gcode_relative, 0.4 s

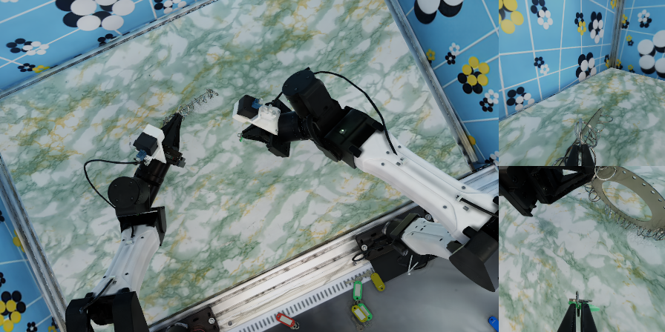R 370 -63 151, 29 74 -61, 81 -53 -26, 3. L 462 63 155, 64 -77 -3, -77 -64 1, 2. Camera 281 -23 815, 4 -2 -100, -42 -91 0

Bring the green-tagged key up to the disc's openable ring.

T1 G91 G1 X31.2 Y34.9 Z9.4 A1.0 B-12.9 C6.9 S0.0
T2 G91 G1 X0.0 Y0.0 Z0.0 A0.0 B0.0 C0.0 S0.0
